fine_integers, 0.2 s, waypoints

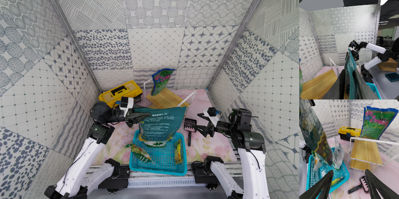R 183 -191 345, 54 75 -39, 81 -58 2, 73. L 165 73 473, 3 -99 12, -100 -4 -7, 23. Camera -107 66 894, 63 -1 -78, -3 -100 -1
18264,-19065,34483,-20145,-10482,-13517,7299,16487,7302,47345,11140,-11548,13438,2289

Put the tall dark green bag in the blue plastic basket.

18275,-19055,34486,-20139,-10481,-13509,7390,17604,6991,45456,12300,-10955,12823,0
